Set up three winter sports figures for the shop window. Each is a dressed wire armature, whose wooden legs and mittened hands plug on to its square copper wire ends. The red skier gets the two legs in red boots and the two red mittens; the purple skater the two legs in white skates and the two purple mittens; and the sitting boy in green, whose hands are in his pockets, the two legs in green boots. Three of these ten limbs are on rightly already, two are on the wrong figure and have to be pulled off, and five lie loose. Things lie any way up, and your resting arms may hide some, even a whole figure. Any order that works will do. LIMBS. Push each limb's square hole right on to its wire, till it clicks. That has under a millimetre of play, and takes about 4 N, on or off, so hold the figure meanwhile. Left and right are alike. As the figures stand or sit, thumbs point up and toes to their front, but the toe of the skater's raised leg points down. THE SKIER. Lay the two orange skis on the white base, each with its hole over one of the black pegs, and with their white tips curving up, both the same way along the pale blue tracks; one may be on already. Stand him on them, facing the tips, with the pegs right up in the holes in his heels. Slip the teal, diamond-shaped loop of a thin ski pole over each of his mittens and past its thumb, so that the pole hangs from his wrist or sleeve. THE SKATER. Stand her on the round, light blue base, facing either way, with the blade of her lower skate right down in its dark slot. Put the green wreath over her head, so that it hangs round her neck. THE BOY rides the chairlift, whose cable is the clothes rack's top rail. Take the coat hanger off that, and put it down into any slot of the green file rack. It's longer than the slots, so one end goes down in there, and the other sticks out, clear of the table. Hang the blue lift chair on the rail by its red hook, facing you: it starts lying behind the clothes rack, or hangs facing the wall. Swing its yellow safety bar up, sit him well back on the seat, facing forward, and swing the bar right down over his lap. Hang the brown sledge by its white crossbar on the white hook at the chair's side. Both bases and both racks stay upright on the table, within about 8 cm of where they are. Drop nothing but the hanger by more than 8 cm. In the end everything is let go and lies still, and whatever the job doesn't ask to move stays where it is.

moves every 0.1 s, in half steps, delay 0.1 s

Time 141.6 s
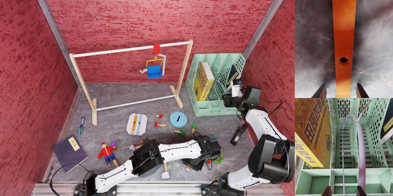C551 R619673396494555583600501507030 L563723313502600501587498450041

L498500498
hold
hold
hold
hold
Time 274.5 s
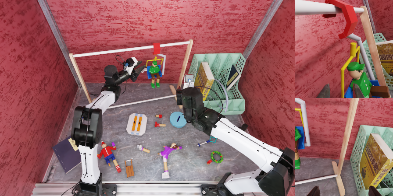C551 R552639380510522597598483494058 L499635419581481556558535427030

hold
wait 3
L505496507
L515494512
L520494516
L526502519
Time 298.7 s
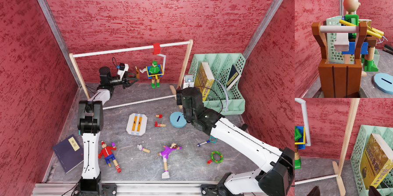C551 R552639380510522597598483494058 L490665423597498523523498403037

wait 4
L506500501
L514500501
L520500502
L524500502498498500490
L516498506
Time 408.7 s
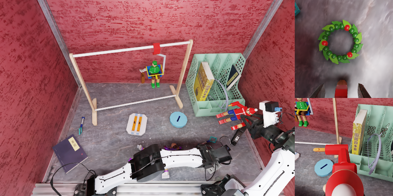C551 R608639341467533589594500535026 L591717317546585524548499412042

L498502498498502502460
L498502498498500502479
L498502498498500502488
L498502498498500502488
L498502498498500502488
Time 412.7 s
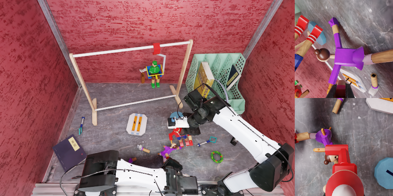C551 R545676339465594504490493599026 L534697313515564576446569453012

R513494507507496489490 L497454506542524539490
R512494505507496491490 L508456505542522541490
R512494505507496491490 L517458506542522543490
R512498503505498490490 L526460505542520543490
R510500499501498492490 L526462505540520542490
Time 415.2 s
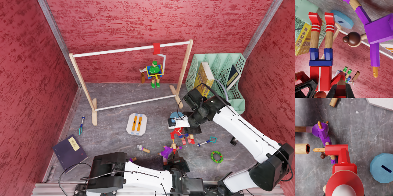C551 R547675341469595507488489599026 L540687319514538592413548493012

hold
L502502504
L501502510
L501500512500500502490
L501500514
L500500516502500502490
L501500512
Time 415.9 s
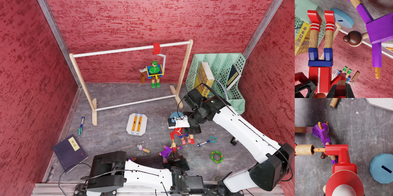C551 R547675340469595506488489599026 L540687321513537592413548493012

L501500508
hold
hold
hold
hold
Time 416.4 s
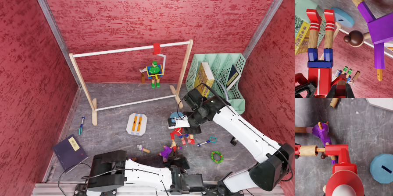C551 R547675340469595506488489599026 L540687322513537592413548493012

L497500508500502502490
L496498516500500504490
R501504492498500500490 L496496524
R504506484494498497490 L495494530502498502490
R507508469488498497490 L495494526
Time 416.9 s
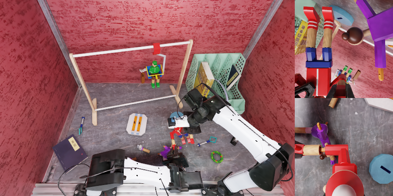C551 R547675341469595507488488599026 L539686324512536593412547493012

R511512453483496494490 L494492523502498500490
R514514443479496494490 L494490519504496500490
R519516432473494491490 L492488521504494498490
R519516432473494491490 L492488521504494496490
R519516432473494491490 L494488521504494496490
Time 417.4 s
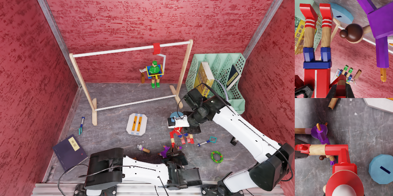C551 R546675341468595507488488599026 L538686326512536593411545494012

R516514445479496494490 L496492516502494496490
R513512455483496494490 L499494512500496496490
R512510465486498495490 L499496508
R509508471490498495490 L501496506500498496490
R509508473490498495490 L502496504
R508506479492498497490 L504498502498498496490
R506506484494500497490 L504500500
R505504490496500498490 L504500498498500496490
R504502496500500498490 L507502495
R504502496 L507502495
R504502496 L507502495
R504502496 L506502497
R504502496 L506502497
R504502496 L506502497
R504502496 L506502497
R504502496 L506502497
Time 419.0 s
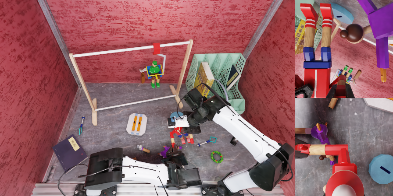C551 R546675341468595507488488599026 L538686326512535593412546494012

R504502498 L506502497
R502502498 L504502496
L504500498
hold
hold
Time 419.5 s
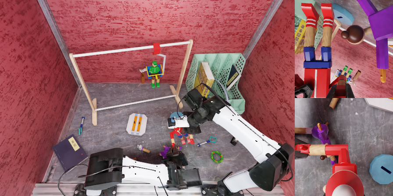C551 R546675341469595507488489599026 L539686326512536592412547493012

hold
hold
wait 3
L500500502500500500514
L500500502500500500511
L500500500500500500509
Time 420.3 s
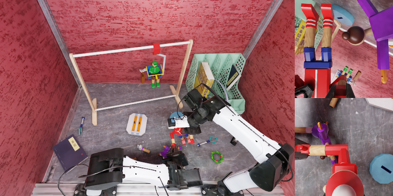C551 R547675340469595506488489599026 L539686326512536592412547493018

R499496506
R499496510
R497496510
R499496508
R499496506
R499496506
R497496506
R497496506
R498496504
R498496504
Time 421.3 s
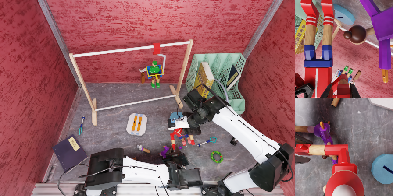C551 R547676340470595506487490599026 L539686326512536592412548493023

hold
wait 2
L495494475
L491484449
L463478448490494499500
L438474457485486492500
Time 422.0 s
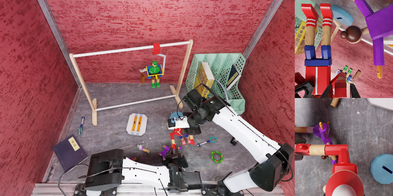C551 R547675340469595506487489599026 L539685322513537592412547494023

R485490531501506506490 L394494499473470489500
R468482561501512512490 L365502526464460482500
R443476605502518522490 L350514535458454476500
R426486633497522528490 L348528533454452477500
R403498639493522533490 L360542516454454477500
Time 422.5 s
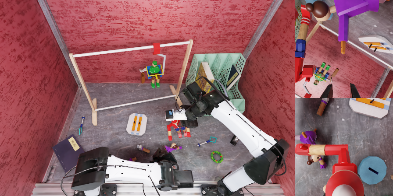C551 R542670351464592513493484598026 L520684323500550587420552471023

R386500633492520539490 L373548503454454477500
R362506608489516545490 L380552490454452475500
R346510591487512547490 L387552482454452475500
R329518563481508548490 L396552475456450473500
R311522539479504548490 L403552470458450474500
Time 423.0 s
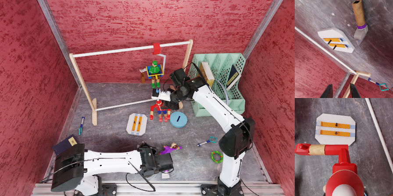C551 R521670375447583517509486599026 L496692326485570570441550437023

R330536515478504542490 L414552461458448474500
R355542503478504536490 L418550457458448476500
R409536503483504526490 L428548452460446476500
R447528509490504519490 L435546447460446474500
R471520509495502514490 L443544444460446474500
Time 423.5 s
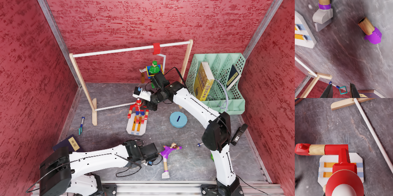C551 R495676377433574511512497599026 L479701323477586547473540413023

R481522506495500510490 L450542443460446474500
R486520503493498507490 L460538442462446474500
R486518501493498507490 L470536441462446474500
R486518499493498505490 L478530441463446472500
R486518501493498505490 L484528444463444472500
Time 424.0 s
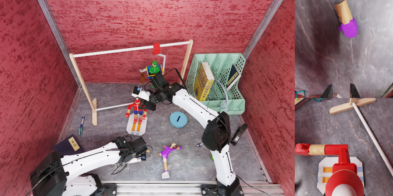C551 R494676378431572511514497599026 L470708316479595521510524403023

R490518501496498504490 L492524445463444472500
R492520501 L500520446463444472500
R496518500 L509516451465446470500
R498512500 L515512455465446468500
L522508462465446468500
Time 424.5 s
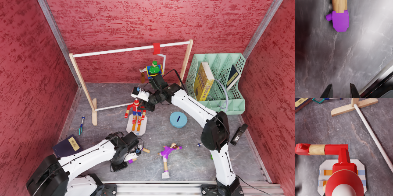C551 R492678378430570509513500599026 L468713310490600498545503411023

L527506469467444466500
L534502477467446464500
L538500484467446464500
L541496494468446462500
L544492503468446461500
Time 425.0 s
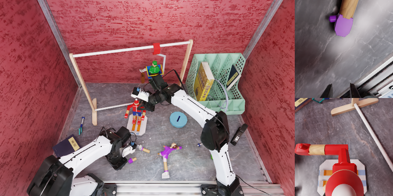C551 R492679378430570509513500599026 L471714308511598483571480433023

L547488513470446459500
L550484523472448459500
L550478537474448455500
L549472553479448454500
L545466569483448452500
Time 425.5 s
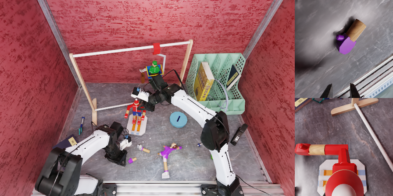C551 R492679378430570509513500599026 L475715312536590475583457465023

L542464579485450450500
L533464590485450448500
L524464597487450448500
L513464606489450447500
L505464611494450445500
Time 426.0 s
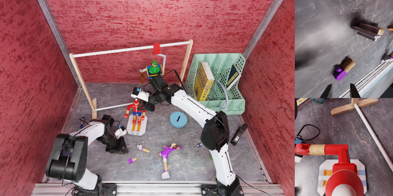C551 R492679378430570509513500599026 L477713328562576484577437499023

L490468618496452443500
L480470621498452443500
L468466615500452444500
L459462606502452444500
L475462572505468456500
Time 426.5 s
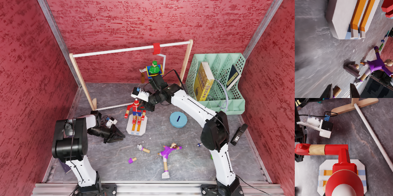C551 R492679378430570509513500599026 L471713349582557505555420525023

L494464544505482468500
L510466521504494476500
L511470513504496480500
L509474509504498484500
L509476509503498486500
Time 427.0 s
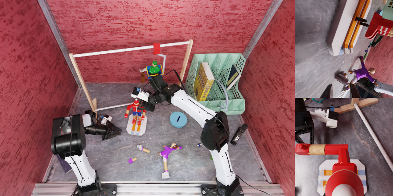C551 R492679378430570509513500599026 L468711355586548515542414529023

L507480507501500488500
L506486505501500492500
L504492500
L503498494
L501502494
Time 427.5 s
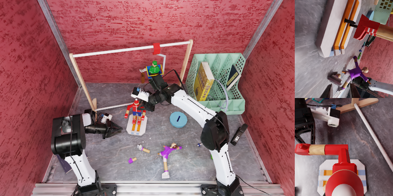C551 R492679378430570509513500599026 L468708357589543517538412528023

L501502494
L500504496
L500504498
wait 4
R500504500
R500508500
R498514500
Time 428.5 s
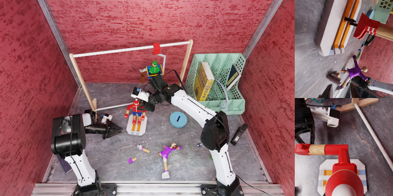C551 R492679378430571509513500599026 L469708356589543516537412529023

R498512502
R496502504
R498498504
R498494502
R500494502
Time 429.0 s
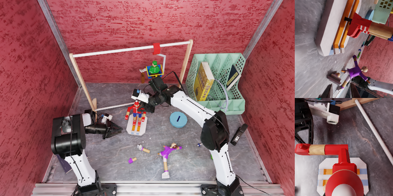C551 R492682378430571509513501599026 L469708356589543516537412529023

R500494502
R500494502
R500492502
R500492500
R500492500
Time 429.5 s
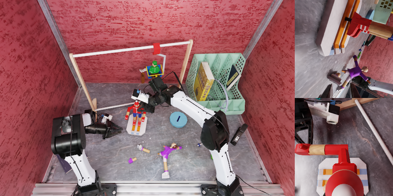C551 R492682378430571509513501599026 L469708356589543516537412529023

R500492500
R500490500
R500490500
R500492500
R500494500
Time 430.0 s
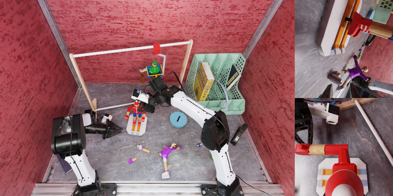C551 R492682378430571509513500599026 L469708356589543516538412529023

R500496500
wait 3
R498508500
R498514500
R498518500
R496520500498498502490
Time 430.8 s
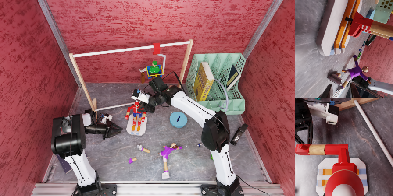C551 R493682378430571510513500599026 L469708356589543516538412529023

R498522500
R498524500
R498522500
R498516500
R498512500
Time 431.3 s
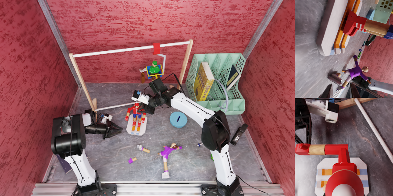C551 R492685378430570509513500599026 L469708356589543516538412529023

R498512498
R498510498
R498510498
R498508500
R498506498
R498506498
R498506498
R498506500
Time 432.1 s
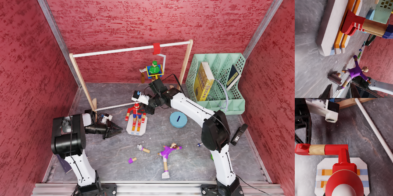C551 R492685378429570509513500599026 L469708356589543516538412529023

R498506500
R500506500
R500506500
R500506500
R498506500
R500512498498500498490
R502520496496500496490
R506526497497500494490
R509532495495502491490
R509530495495502491490
R509530495495502491490
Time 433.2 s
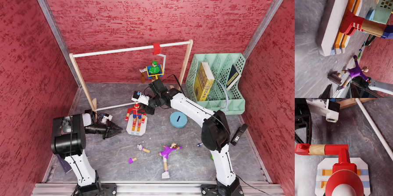C551 R492686378429570509513500599026 L469708356589543516538412529023

R509528495495502491490
R506520497497500494490
R504512498498500496490
R502508498
R502504500500500498490
hold
hold
R502504500
R502504500
R502504500
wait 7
R502502500498500498518
R500502500498500498518
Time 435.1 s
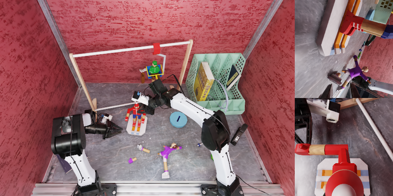C551 R492686378429570509512500599026 L469708356589543516538412529023

R500502500498500498517
R500506500
R502512498
R502512500
R500508500
